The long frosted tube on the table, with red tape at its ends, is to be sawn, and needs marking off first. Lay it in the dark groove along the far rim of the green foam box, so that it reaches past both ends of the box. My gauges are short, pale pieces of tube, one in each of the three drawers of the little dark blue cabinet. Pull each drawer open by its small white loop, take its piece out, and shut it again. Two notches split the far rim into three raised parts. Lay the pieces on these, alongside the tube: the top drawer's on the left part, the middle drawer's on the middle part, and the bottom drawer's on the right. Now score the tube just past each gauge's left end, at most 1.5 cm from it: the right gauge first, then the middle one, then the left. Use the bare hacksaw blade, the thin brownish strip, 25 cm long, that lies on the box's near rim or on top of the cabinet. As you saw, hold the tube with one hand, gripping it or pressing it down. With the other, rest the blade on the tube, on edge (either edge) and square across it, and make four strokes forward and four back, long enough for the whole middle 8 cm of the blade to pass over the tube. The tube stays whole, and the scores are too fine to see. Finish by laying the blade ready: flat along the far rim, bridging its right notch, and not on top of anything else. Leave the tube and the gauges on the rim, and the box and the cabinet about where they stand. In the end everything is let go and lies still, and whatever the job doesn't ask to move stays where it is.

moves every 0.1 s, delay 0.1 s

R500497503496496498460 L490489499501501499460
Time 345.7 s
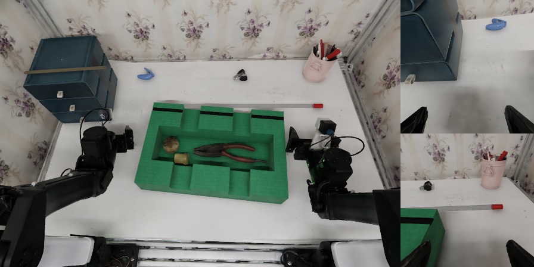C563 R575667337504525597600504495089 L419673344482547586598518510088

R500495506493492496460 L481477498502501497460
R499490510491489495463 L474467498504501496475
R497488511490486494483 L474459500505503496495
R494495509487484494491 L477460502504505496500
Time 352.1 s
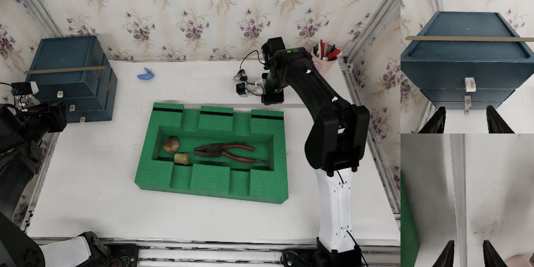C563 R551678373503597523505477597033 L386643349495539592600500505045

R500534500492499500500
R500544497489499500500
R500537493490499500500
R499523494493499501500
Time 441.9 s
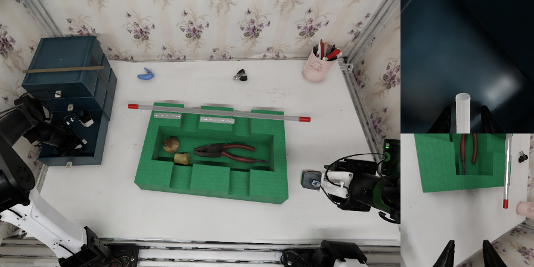C563 R567641291482584551516451586032 L387687334519596519572500430032

L499501500501500501495
L499501499500500501495
L500501498499500500490
L500501496499500500490
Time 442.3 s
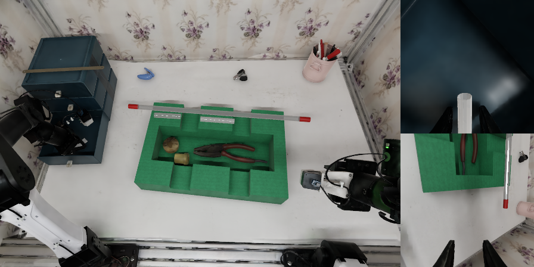C563 R567641291482584551516451586032 L387687335518596520572501430027

L500501496499500500490
L501501496498500500490
L501501497498500500492
L500501497498500500494
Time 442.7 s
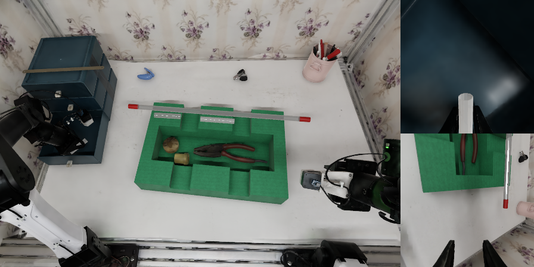C563 R567641291482584551516451586032 L387687335518596521571501430015

L500501497498500500495
L500501497498500500495
L500499497498500500505
L500497497
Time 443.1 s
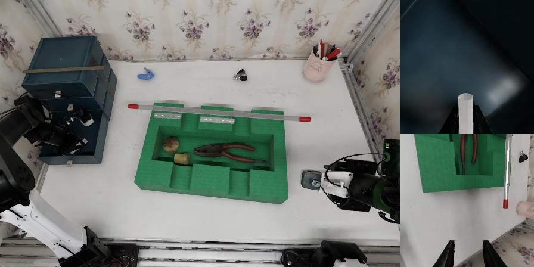C563 R567641291482584551516451586032 L387687335518596521571501430015

L500475497
L500453497
L499432500
L498417506504500502500
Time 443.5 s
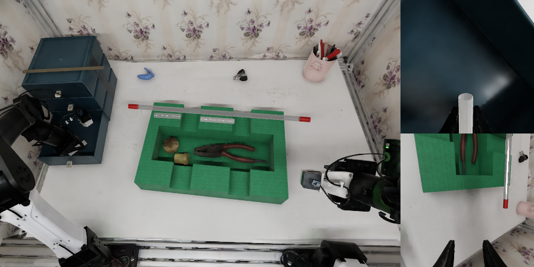C563 R567641291482584551516451586032 L387681333520597515571496430015

L516424506508505504500
L535438503509511505500
L549461501509515505500
L549477504510515506500
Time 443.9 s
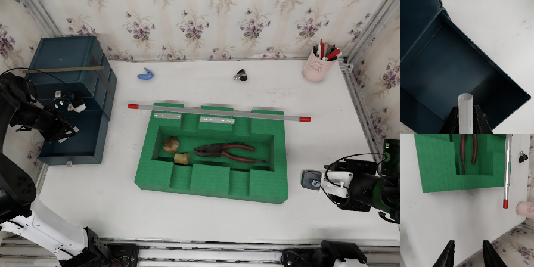C563 R567641291482584551516451586032 L396662334517597519564504424015

L543488505511514506500
L539489511514513507500
L536486517516512507500
L536483520517511507500
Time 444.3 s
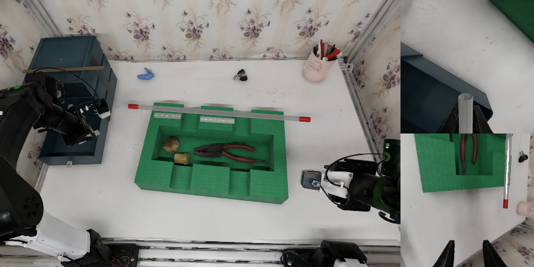C563 R567641291482584551516451586032 L411663330517597518550507414015

L538482522517510506500
L538483521517508505500
L539483520516506503500
L539482519515504502500
